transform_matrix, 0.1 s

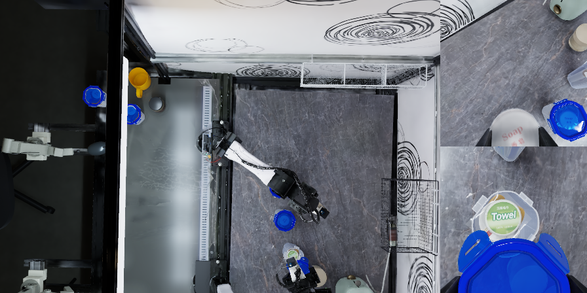R 326 -199 201, 5 35 -93, 89 41 21, 85. L 343 83 331, 55 -32 -77, -55 -84 -5, 40. Camera 23 256 2016, -1 2 -100, 100 2 -1
right matrix: -0.458 0.887 0.054 0.326 0.840 0.413 0.352 -0.199 0.290 0.206 -0.935 0.201; gripper: 0.085
left matrix: 0.630 -0.548 0.550 0.343 -0.450 -0.835 -0.317 0.083 0.633 -0.048 -0.773 0.331; gripper: 0.040

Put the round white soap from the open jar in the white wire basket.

right matrix: -0.493 0.868 0.067 0.328 0.818 0.435 0.377 -0.190 0.298 0.240 -0.924 0.201; gripper: 0.080
left matrix: 0.659 -0.466 0.590 0.334 -0.382 -0.883 -0.271 0.124 0.648 -0.047 -0.761 0.349; gripper: 0.033
